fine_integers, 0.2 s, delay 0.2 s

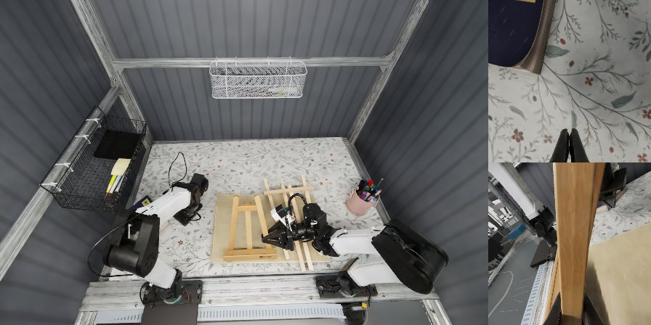R 139 -24 126, -8 98 -19, 87 -2 -50, 14. L 264 292 56, 13 34 -93, 82 -56 -9, 0. Camera -130 55 876, 64 -1 -77, -3 -100 -1
13868,-2424,12624,-15331,-9674,-6881,1381,26404,29225,5590,-25454,-13211,-4013,0

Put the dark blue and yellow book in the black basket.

13869,-2424,12625,-15331,-9674,-6882,0,29395,33331,4656,-22289,-15172,-6884,0
